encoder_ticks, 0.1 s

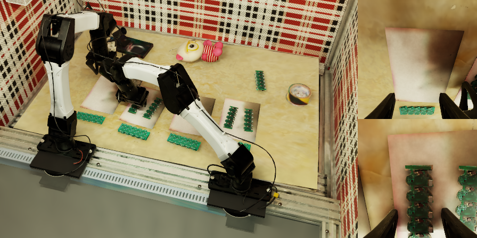R joints 64 151 135 -69 21 72, 278 143 17, 35 -8 -93, -15 -99 2, 58. L joints -3 105 80 -65 0 -2, 333 290 90, -1 1 -100, 0 -100 -1, 58. Camera -705 -290 1068, 66 18 -73, 26 -97 0
2780,3763,3587,1264,2288,2862,58,2014,3237,2954,1308,2046,2023,58

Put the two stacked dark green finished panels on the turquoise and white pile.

2781,3764,3588,1261,2288,2869,47,2014,3237,2954,1308,2046,2023,58
